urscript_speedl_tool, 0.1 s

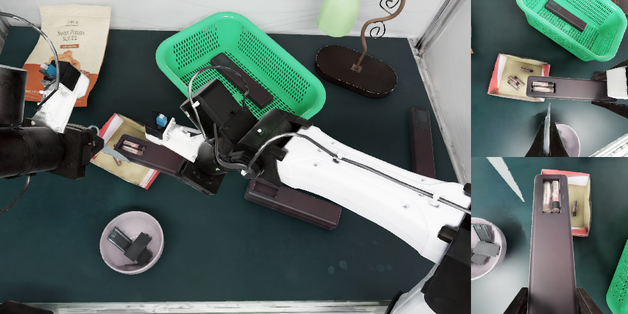R -56 575 285, -51 83 24, 37 -5 93, 47. L -195 489 275, 36 77 53, 92 -21 -33, 4. Camera 728, 4 88 47, 100 -5 0

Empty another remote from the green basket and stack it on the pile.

speedl(in_tool([-0.028, 0.021, 0.079, -0.07, 0.16, 0.18]), a=5) # right
rq_move(255) # right
speedl(in_tool([-0.009, -0.022, 0.089, 0.00, -0.08, 0.26]), a=5) # left
rq_move(255) # left
